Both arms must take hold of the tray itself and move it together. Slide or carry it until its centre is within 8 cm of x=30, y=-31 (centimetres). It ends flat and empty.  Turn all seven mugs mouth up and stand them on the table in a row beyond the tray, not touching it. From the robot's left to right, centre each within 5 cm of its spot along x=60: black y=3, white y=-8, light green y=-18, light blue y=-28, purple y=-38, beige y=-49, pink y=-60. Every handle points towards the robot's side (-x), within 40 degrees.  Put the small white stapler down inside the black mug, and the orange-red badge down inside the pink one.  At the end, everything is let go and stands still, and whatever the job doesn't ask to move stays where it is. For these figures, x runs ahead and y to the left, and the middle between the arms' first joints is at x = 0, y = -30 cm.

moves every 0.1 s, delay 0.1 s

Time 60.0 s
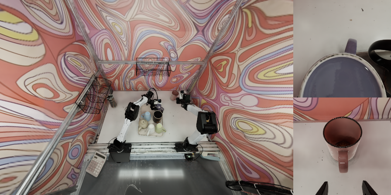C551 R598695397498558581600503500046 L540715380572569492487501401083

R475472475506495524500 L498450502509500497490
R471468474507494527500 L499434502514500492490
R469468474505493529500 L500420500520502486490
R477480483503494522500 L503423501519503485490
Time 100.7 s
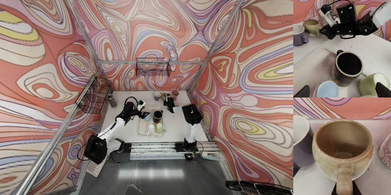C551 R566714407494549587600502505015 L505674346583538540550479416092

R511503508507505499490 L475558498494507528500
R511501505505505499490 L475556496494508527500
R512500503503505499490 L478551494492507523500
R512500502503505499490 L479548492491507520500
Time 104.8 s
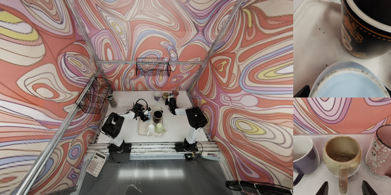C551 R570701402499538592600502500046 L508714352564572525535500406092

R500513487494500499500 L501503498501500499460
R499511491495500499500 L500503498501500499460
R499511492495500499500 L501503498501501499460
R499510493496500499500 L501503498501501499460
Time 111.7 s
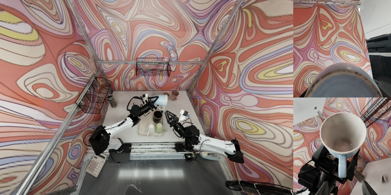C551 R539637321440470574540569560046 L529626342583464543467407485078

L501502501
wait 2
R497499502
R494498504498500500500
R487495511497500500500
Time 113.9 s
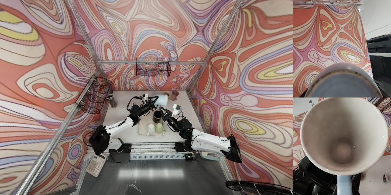C551 R529636329438477575542570557012 L528626342582463543466407484085

R504494498501501503490 L498508499
R504496498 L487514493498501503500
R504496498 L475520487498501503500
R502497502500501501490 L465526481498501503500
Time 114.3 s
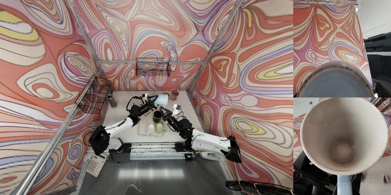C551 R529635330438476575542571557012 L527625340582461543465408482092

R500499506499501499490 L462529480497500503500
R497500507 L468529483497501503500
R491503520497501494490 L474533491496499505460
R484505530495501491490 L477536499495496506460
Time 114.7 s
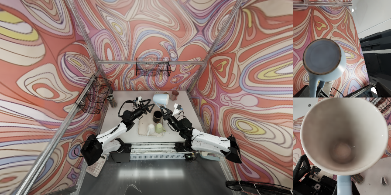C551 R531636332441476577544571555012 L514626334580457543463410478083

R481504535494500489490 L480537503494494507473
R479506534493499488490 L484535508495491507493
R478508533493498487490 L486533514495489507500
R477510535492499487490 L488535520495486508500
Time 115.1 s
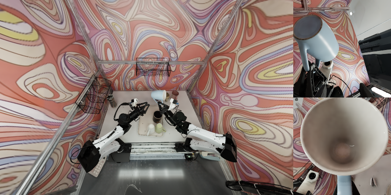C551 R528637343444485581553570549012 L507628332577456546464410475047

R482509526493498489490 L490534519494488508500
R484511526493499489490 L492532516495490507500
R485512528493499488490 L493530514495491507500
R483512535493501487490 L494530513494492507500
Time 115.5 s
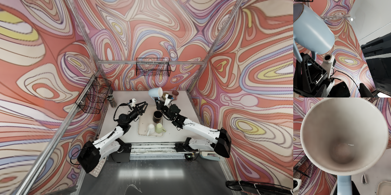C551 R522642355445500583562566542012 L504630336573457553469410470047

R486510527494500489490 L495529512494493506500
R487514526494500488490 L497528510494495506500
R488515528494501487490 L498529509493496506500
R487516535493502485490 L499528508493497506500
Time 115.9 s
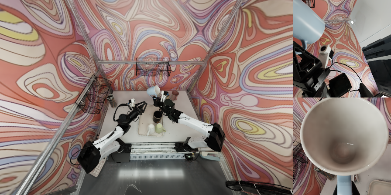C551 R518647365447512584570562535012 L503631337571457555470410468047

R491512527495501488490 L499528508493497506500
R493516525494501487490 L499528507493497506500
R494519526493502487490 L500524507494498505500
R491521533492503485490 L501516505495499504500
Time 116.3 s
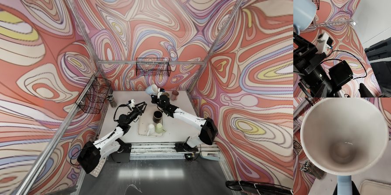C551 R516652374451523584578556529012 L502634337571459557473409470047

R494517524494502488490 L501508503497500502500
R497521522494502487490 L501505501
R499524523493503486490 L500502500
R497525531493504485490
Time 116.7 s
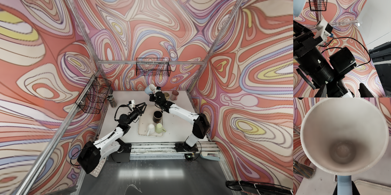C551 R513660383457536583585548523012 L502638339572464560476407473047

R500519524495504488490
R503524521494505487490
R504527521493505485490
R502529528493506484490
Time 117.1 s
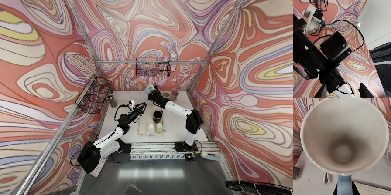C551 R511668391464546581590539518012 L502638339572465560476407473047

R505523521494505487490
R508529518493505486490
R510532518492505484490
R508534523493506483490
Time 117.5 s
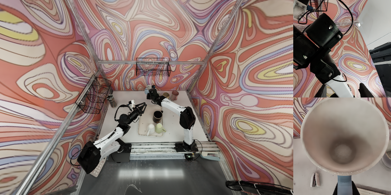C551 R510676398471554579594531513012 L502638339572465560476407473047

R509529517494505486490
R512534513492506485490
R513535513492506484490
R512537518492506483490
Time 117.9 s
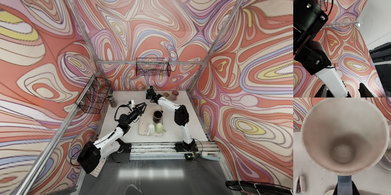C551 R510687405481562576598520508012 L502638339572465560476407474047

R513531513493505485490
R516536508493505485490
R516535504494505486490
R514532504495505488490
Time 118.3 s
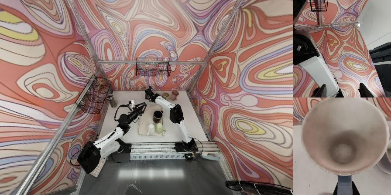C551 R510698410489568573599511505012 L502638339572465560476407474047

R512526504496504489490
R512522501497504491490
R512517500498503493490
R512514500499503494490
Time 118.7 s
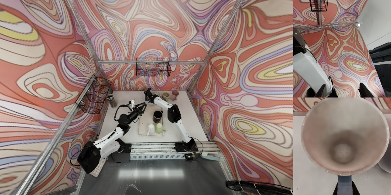C551 R511706411494571570600505503012 L502638339572465560476407474047

R512515500499503494490
R511518499499503494490
R511520499499503494490
R511519499499503494490
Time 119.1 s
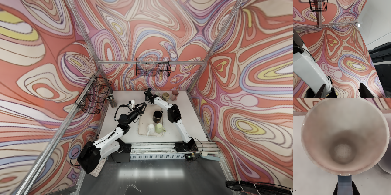C551 R511707412494571570600505503012 L502638339572464560476407473047

R511519499499503494490
R511518499499503494490
R511516499499503494490
R511515498499503494490
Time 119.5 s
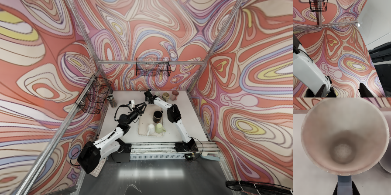C551 R511710412494571571600505503012 L502638339572464560476407473047

R511513498499503494490
R511513498498503494490
R511511498498503494490
R511511498499503494490
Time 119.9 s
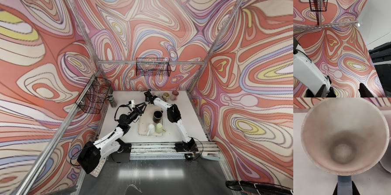C551 R511711412494570571600505503012 L502638339572464560476407473047

R510510498499503495490
R508508498498502496490
R505505498498501497490
R503503498
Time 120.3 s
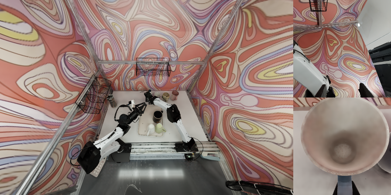C551 R513713412498571571600502501012 L502638339572464560476407473047

hold
R499497500
R499496501
R498495501
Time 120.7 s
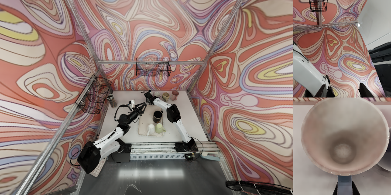C551 R514714411500572569600500501012 L502638339572464560476407473047

R498495502
R498495502
R498497501
hold
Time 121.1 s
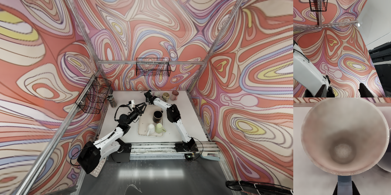C551 R514713411500572570600500501012 L502638339572464560476407473047

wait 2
R500503500
R500504501499500500490
R499507502498500500490
R499510503
R500509502497500500490
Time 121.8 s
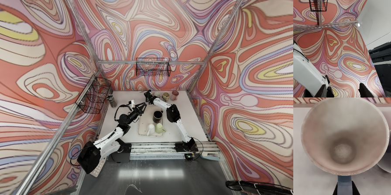C551 R514714412500572570600500501012 L502638339572464560476407473047

R501506500
R500504500
R500504499
R499504499
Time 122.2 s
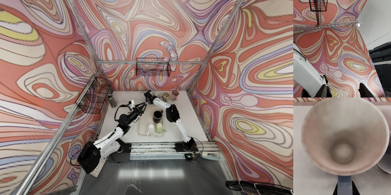C551 R514715412500572569600499500012 L502638339572464560476407473047

R499504498
R499504498
R499504498
R499504498
R499504498
R499503498
R499504498
R499504498
R499503498
R499503498
R500503498
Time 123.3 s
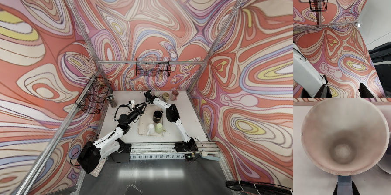C551 R514715413500573569600499500012 L502638339572464560476407473047

R500504498499500500535 L498504503499499503530
R499503498499500500535 L496509507498499505530
R500503498499500500526 L492519514494498512516
R500503498 L490530520491499519500
